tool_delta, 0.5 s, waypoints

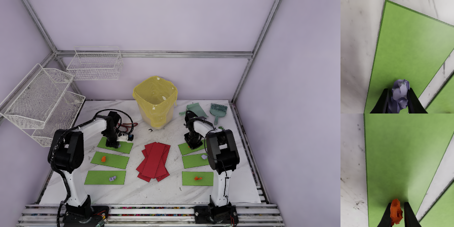R 138 889 461, 0 100 -1, 47 -1 -88, 14. L -320 889 470, -1 100 0, 8 0 -100, 22. Camera 905, 1 78 63, 100 -1 0

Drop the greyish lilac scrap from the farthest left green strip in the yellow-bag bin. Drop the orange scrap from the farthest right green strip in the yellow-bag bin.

R500501447501500500486 L499502447499499500479
